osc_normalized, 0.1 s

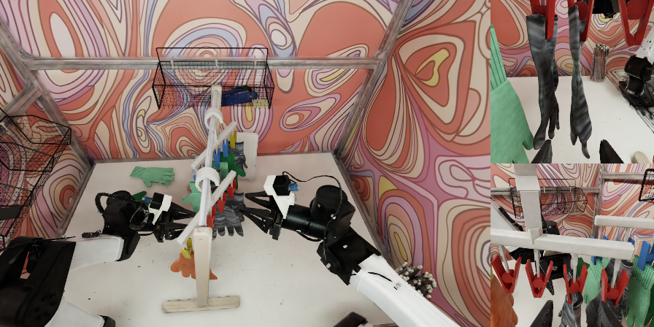R 241 -49 338, 35 94 -5, 94 -35 -1, 38. L 268 101 206, 0 -100 0, -100 0 2, 39. Camera -62 -29 807, 68 -3 -74, -1 -100 3

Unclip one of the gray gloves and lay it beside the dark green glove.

[0.013, 0.027, -0.004, 0.003, -0.004, -0.002, 0.18, -0.011, -0.060, -0.004, 0.000, 0.000, 0.000, 0.28]
